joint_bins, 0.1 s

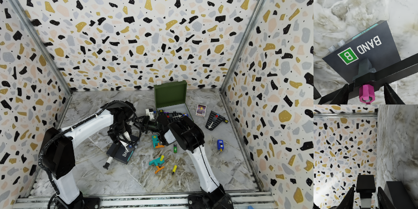R joints 31 137 64 74 -43 92, 409 64 99, 30 95 0, 0 0 -100, 36. L joints -34 107 87 -71 -3 109, 285 120 119, 1 5 -100, -60 80 3, 50. Camera -119 -55 884, 64 -2 -77, -3 -100 0

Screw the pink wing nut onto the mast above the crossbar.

128 129 128 128 127 128 101 128 128 128 128 128 128 138
